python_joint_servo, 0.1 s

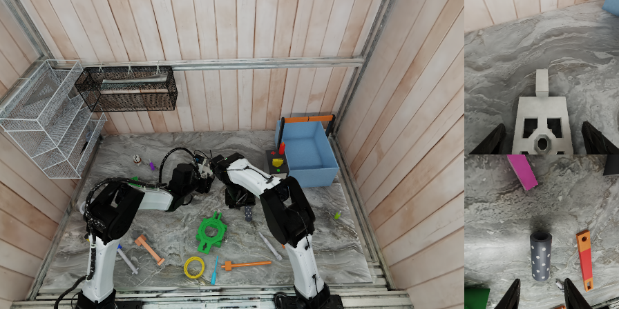R joints 34 120 95 -72 12 35, 324 -131 63, -1 -25 -97, 0 -97 25, 47. L joints -29 127 68 30 -1 0, 494 33 29, 76 -40 -51, -47 -88 -1, 79. Camera -115 -96 903, 63 1 -78, -2 -100 -3
right.servo_j([0.596, 2.100, 1.655, -1.258, 0.211, 0.606])
right.gripper.move(0.047)
left.servo_j([-0.500, 2.225, 1.180, 0.519, -0.021, -0.007])
left.gripper.move(0.079)

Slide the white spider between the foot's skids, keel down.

left.servo_j([-0.500, 2.260, 1.172, 0.569, -0.023, -0.008])
left.gripper.move(0.080)
